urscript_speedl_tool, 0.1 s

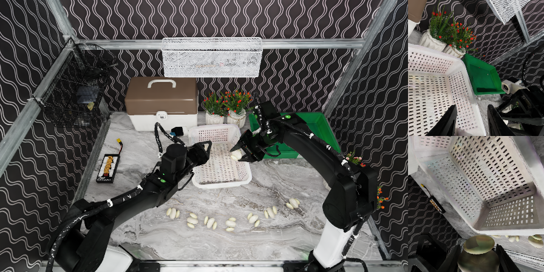R 117 692 478, -59 80 10, 65 54 -53, 42. L 2 663 496, 55 22 80, 64 -73 -24, 38. Camera 884, 0 78 63, 100 0 0

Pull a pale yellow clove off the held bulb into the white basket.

speedl(in_tool([0.194, 0.015, -0.077, 0.28, -0.12, 0.08]), a=5) # right
rq_move(165) # right
speedl(in_tool([-0.220, 0.119, 0.083, 0.06, -0.01, 0.06]), a=5) # left
rq_move(159) # left
